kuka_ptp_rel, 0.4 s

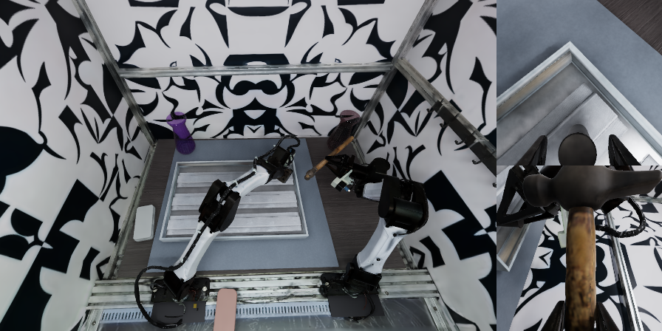R joints -20 115 54 71 -83 -82, 427 -278 190, 45 89 1, -5 1 100, 25. L joints -42 140 118 -27 -1 1, 466 -116 64, 48 -42 -77, -67 -74 -1, 52. Camera -101 72 880, 60 -2 -80, -3 -100 0

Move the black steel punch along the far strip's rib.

R: PTP_REL {A1 -0.04, A2 0.60, A3 0.27, A4 2.30, A5 -0.29, A6 1.91}
R: GRIP(0.0)
L: PTP_REL {A1 -0.09, A2 -0.28, A3 -0.27, A4 0.04, A5 -0.05, A6 -0.07}
L: GRIP(52.5)
